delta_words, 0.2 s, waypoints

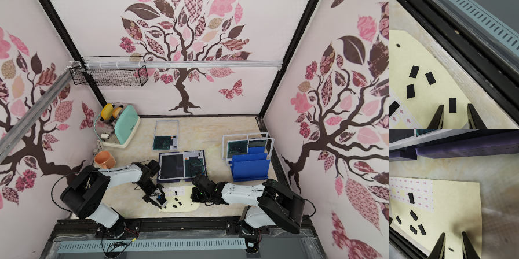R -15 871 262, -50 85 14, 86 49 10, 19. L -172 859 224, 49 75 -45, -67 -2 -75, 28. Camera 892, -1 77 64, 100 1 0

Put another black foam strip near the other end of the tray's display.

R left 3 down 2 away 3 tipaway 1 tipleft 1 close 1 L right 2 down 12 away 3 ccw 1 close 1
